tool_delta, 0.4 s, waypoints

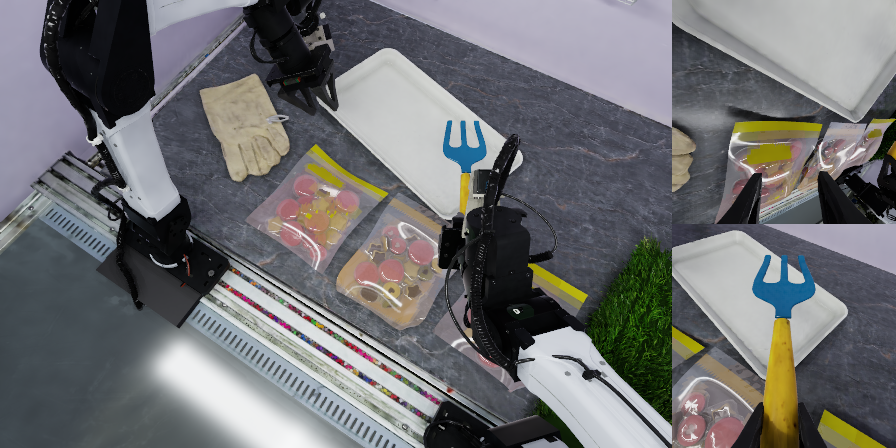R 210 595 290, 12 56 82, 99 -9 -8, 24. L -18 584 502, 45 86 -23, 84 -50 -21, 40. Camera 712, 1 90 43, 100 -1 0

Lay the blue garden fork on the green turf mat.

R438619436481498520489 L519452509465476540499
